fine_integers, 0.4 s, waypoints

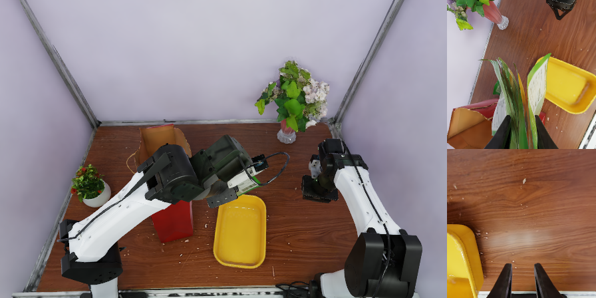R 281 -310 138, 15 9 -98, -13 -98 -11, 28. L 221 -39 351, 52 -30 -80, -84 -33 -42, 25. Camera -105 -29 886, 62 0 -78, -1 -100 -1
28131,-30966,13818,-30236,2179,-2235,2755,22119,-3878,35130,-23096,17661,-9596,2544

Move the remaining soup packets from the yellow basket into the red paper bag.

28115,-30963,13812,-30224,2173,-2237,2816,23661,-117,40542,-26750,14075,-11979,0
